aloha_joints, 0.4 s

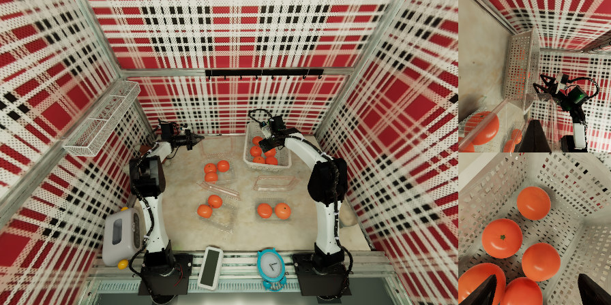R joints 15 127 113 -41 7 -16, 555 -173 137, 57 3 -82, 40 -88 25, 85. L joints 6 135 106 -6 72 -58, 564 203 176, 34 -92 -19, 9 -16 98, 0. Camera -51 54 796, 64 0 -77, -1 -100 0
[0.098, 2.353, 1.842, -0.102, 1.249, -1.006, 0.00, 0.258, 2.225, 1.978, -0.723, 0.121, -0.276, 0.90]

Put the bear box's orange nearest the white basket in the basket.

[0.098, 2.353, 1.842, -0.102, 1.249, -1.006, 0.00, 0.360, 2.148, 1.952, -0.793, 0.197, -0.005, 0.90]
